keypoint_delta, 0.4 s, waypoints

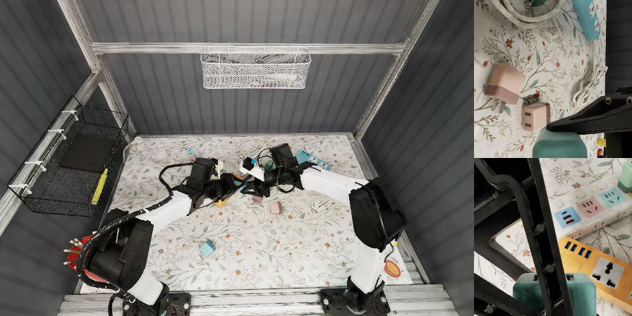R 30 730 466, -84 54 4, 11 10 99, 40. L 6 722 464, 75 52 42, 56 -83 3, 46. Camera 874, 0 77 64, 100 0 0

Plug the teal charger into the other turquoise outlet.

R500500501505504539497496461 L499500501477536498527461501
